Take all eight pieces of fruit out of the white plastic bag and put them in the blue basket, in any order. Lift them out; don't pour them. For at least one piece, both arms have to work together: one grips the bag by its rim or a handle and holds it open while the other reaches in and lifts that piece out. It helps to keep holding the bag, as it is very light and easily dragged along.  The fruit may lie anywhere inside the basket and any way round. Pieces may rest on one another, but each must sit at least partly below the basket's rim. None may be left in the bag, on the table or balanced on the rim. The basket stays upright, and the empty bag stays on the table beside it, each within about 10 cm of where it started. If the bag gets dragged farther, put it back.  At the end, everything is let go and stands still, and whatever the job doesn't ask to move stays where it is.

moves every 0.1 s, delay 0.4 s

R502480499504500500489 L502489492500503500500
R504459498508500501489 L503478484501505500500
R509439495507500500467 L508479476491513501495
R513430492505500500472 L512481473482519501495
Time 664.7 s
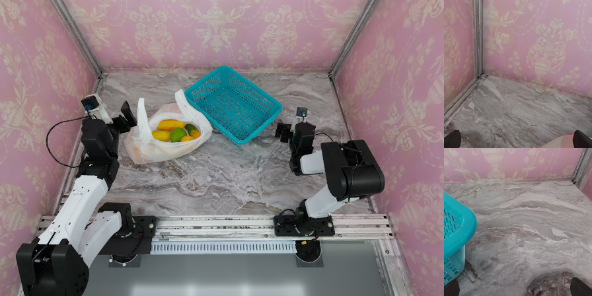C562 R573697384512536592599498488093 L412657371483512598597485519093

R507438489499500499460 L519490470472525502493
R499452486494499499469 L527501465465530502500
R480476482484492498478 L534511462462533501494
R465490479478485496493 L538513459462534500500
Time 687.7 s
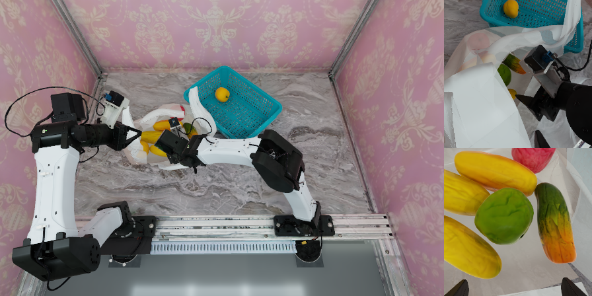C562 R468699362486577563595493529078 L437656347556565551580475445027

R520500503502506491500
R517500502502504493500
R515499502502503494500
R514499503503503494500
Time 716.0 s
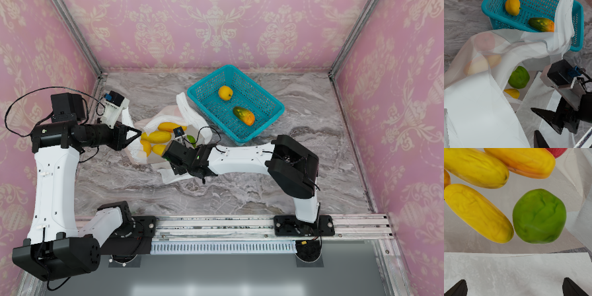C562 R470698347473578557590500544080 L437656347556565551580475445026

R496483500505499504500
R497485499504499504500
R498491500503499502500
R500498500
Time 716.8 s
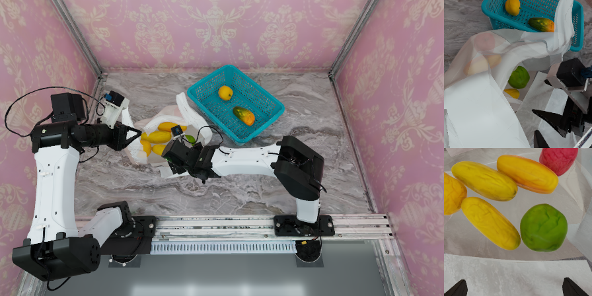C562 R468693347467573560588501547080 L437656347556565551580475445026

R500502500
R500502500
R500502500
R500502500
R500502500
R500505504498502500500
R500509508498504500500
R500517518496509500500
R499525527495514501500
R501526533490521501500
R504523533487526501500
R505519529484529501500
R507519524482530501500
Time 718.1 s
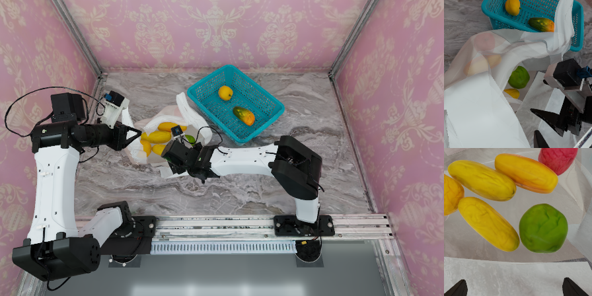C562 R467696350470574561590502543080 L437656347556565551580475445026

R511527518482524498500
R513535513483518496500
R513536508485512495500
R510533505487508496500
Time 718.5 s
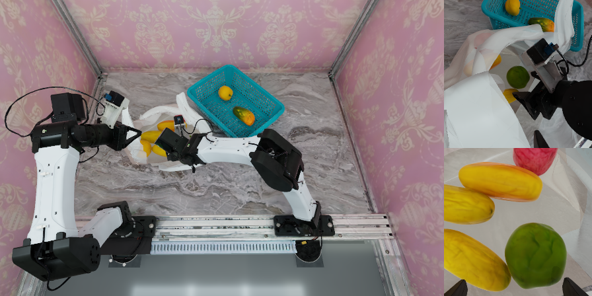C562 R465700362482579559598509518080 L437656347556565551580475445026

R507526501490506497500
R505520500492504498500
R504515499493503498495
R503511499495502498495
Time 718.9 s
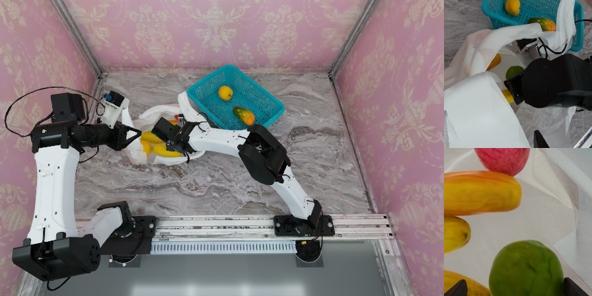C562 R467707368492585552600508502080 L437656347556565551580475445026

R503510499496502499490
R504510498496502498490
R504510498496502498490
R504510498496502498490
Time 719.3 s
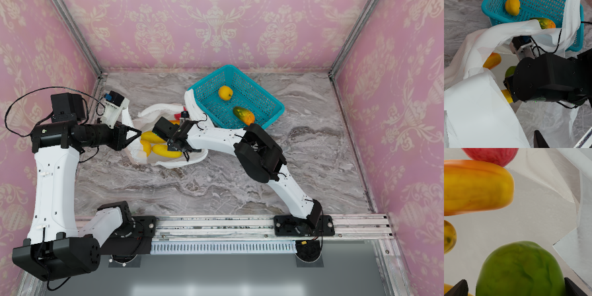C562 R467709368494587549600507500076 L437656347556565551580475445026

R503510499497501499490
R503508499497501499490
R503507499498501499490
R503507498498500498490
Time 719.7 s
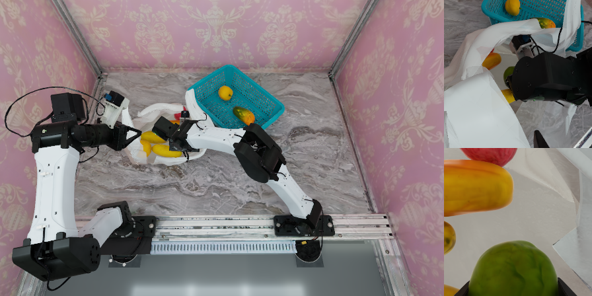C562 R467710368494588548600507499062 L437656347556565551580475445026

R503507498498500498495
R503507498498500498495
R503506498499500498495
R503506498499500499505
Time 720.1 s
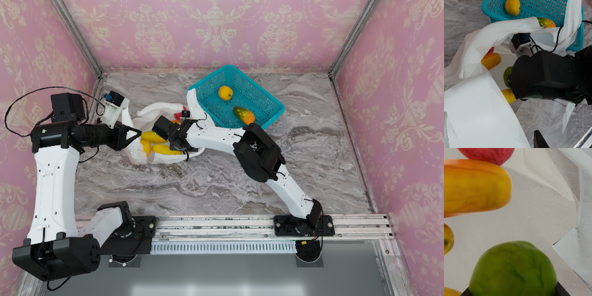C562 R468710368494588547600508498057 L437656347556565551580475445026

R503506498
R503506498
R503506498
R503506498
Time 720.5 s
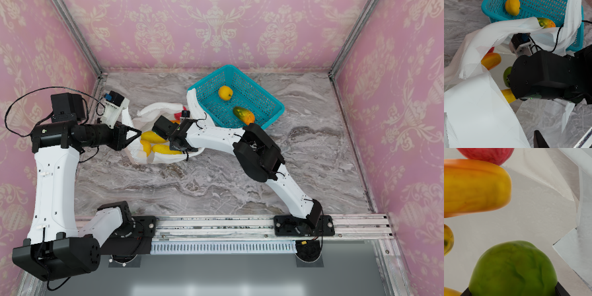C562 R467710368494588547600508498057 L437656347556565551580475445026

R503505498
R503506498
R503505498
R503505498
R503505498
R503506498
R503505498
R502499498
R502492498500500500500
R502485497
R502479497
R502477496
R502475496499499499500
R501475497
R499475498
R497477500
R496477502503500503500
R495477503504500503500
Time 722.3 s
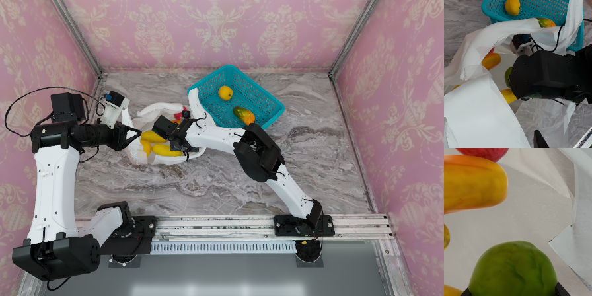C562 R469709367497590544600505497057 L437656347556565551580475445026

R494477503504500503500
R494478503504500503500
R495480504504500504500
R496483505504500504500
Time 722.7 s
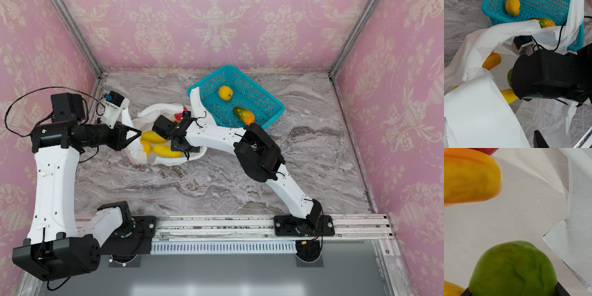C562 R470709366498591542600503497057 L437656347556565551580475445026

R496485505504500503500
R496486504504500503500
R497489504503500503500
R497492504503500502500
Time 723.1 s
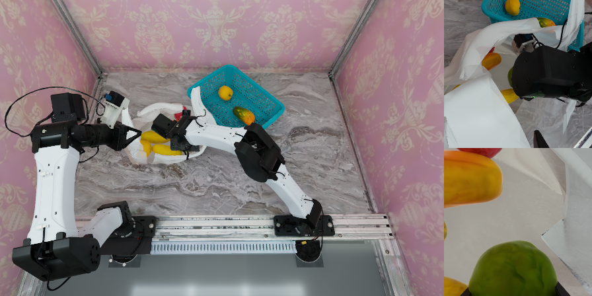C562 R470708366498591542600503497057 L437656347556565551580475445026

R498496503
hold
R500503500
R500503500
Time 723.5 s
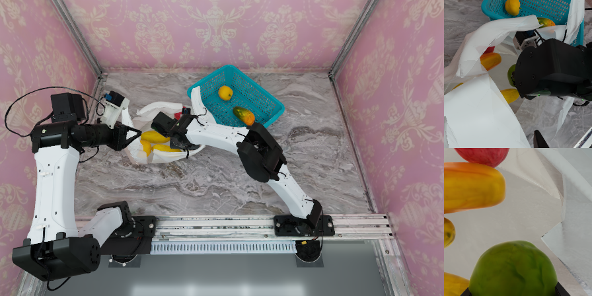C562 R469704367496589545600506497057 L437656347556565551580475445026

R500503499
R501503499
R501503499
R501503499
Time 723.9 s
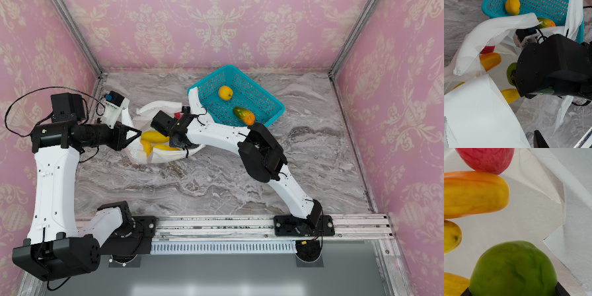C562 R469703368496589546600506497057 L437656347556565551580475445026

R501503499
R501503499
R501503499
R501494499500500500500
R500485498500500501500
R500463496502500504500
R500441494503500506500
R499436482509491506500
R498443470513481505500
R501461457516472500500
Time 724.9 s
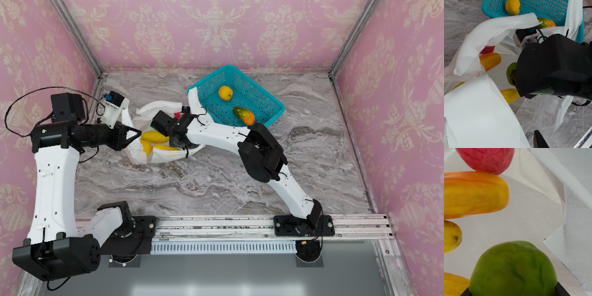C562 R469703367496589546600506497057 L437656347556565551580475445026

R496475455518468499500
R492477462520466499500
R491472467522465501500
R493454472517474502500
